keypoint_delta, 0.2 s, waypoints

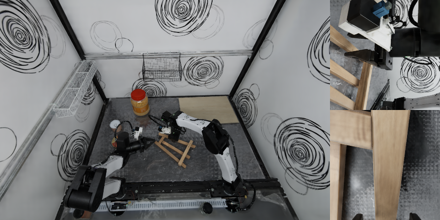R 62 858 454, 2 100 0, 34 -1 94, 42. L -76 752 381, 90 20 38, 23 -97 -2, 0. Camera 895, -1 77 64, 100 1 0

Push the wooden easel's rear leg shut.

R500438499490500498495500506 L500500500500500500500500500
